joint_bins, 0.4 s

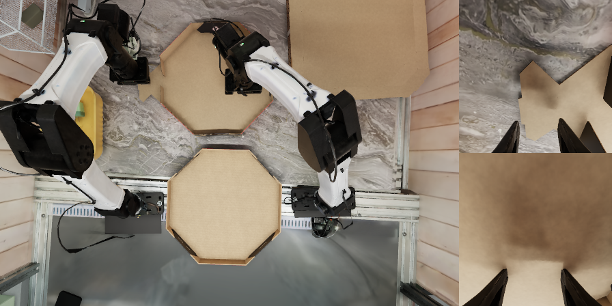R joints 35 131 103 -63 0 34, 356 -56 16, -2 0 -100, 0 -100 0, 59. L joints -6 121 92 -64 1 -6, 385 260 32, -5 -1 -100, 0 -100 1, 40. Camera 139 -13 739, 2 0 -100, -3 -100 0

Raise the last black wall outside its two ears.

128 128 128 128 128 128 165 127 130 117 141 128 127 208
